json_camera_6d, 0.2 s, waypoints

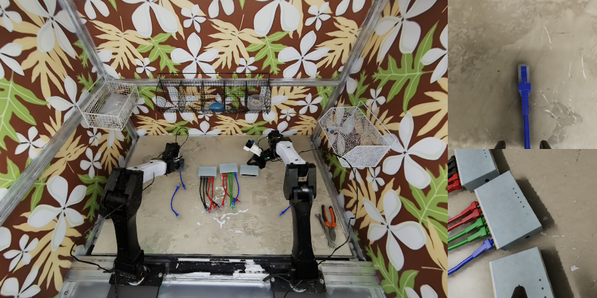R 134 76 1004, -70 38 60, 34 -55 76, 0. L -252 89 1039, -2 9 100, 100 -2 2, 24. Camera 886, -2 -65 -76
{"right": {"position": [0.134, 0.076, 1.004], "rotation": [-0.621, -0.740, -0.257, 0.344, -0.552, 0.760], "gripper": 0.000}, "left": {"position": [-0.252, 0.089, 1.039], "rotation": [-0.021, -0.996, 0.086, 1.000, -0.019, 0.022], "gripper": 0.024}}

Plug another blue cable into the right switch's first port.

{"right": {"position": [0.133, 0.083, 1.003], "rotation": [-0.613, -0.754, -0.237, 0.341, -0.523, 0.781], "gripper": 0.000}, "left": {"position": [-0.255, 0.072, 1.037], "rotation": [-0.059, -0.998, 0.010, 0.998, -0.059, 0.021], "gripper": 0.025}}
